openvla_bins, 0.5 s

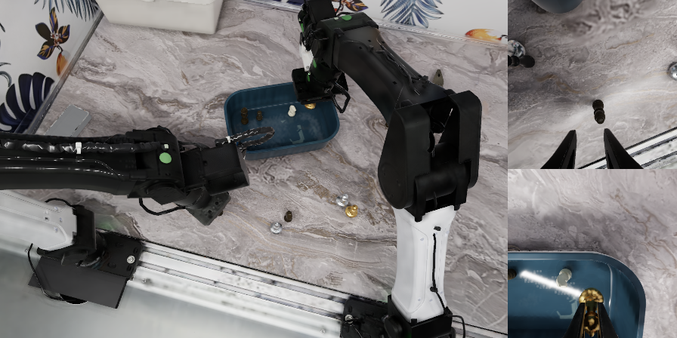R 129 -157 778, -3 20 98, 98 -17 6, 12. L -86 59 678, 13 22 97, 76 61 -24, 29. Camera 722, -1 -40 -92

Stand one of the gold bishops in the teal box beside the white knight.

129 129 129 127 128 128 0 128 128 128 128 128 129 80
